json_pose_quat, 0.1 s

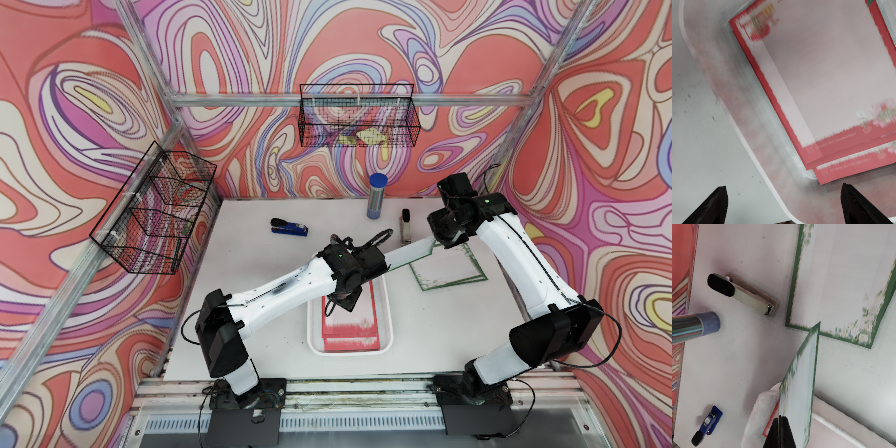R 354 -228 253, 44 1 -90, -84 -35 -41, 1. L 211 67 181, 31 12 -94, -44 -86 -26, 69. Camera -123 64 882, 64 0 -77, -1 -100 0
{"right": {"position": [0.354, -0.228, 0.253], "rotation": [0.130, -0.802, 0.554, -0.183], "gripper": 0.001}, "left": {"position": [0.211, 0.067, 0.181], "rotation": [0.099, -0.955, 0.246, -0.134], "gripper": 0.069}}

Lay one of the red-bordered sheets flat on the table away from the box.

{"right": {"position": [0.354, -0.261, 0.245], "rotation": [0.114, -0.804, 0.563, -0.152], "gripper": 0.000}, "left": {"position": [0.197, 0.069, 0.149], "rotation": [0.060, -0.986, 0.135, -0.071], "gripper": 0.072}}
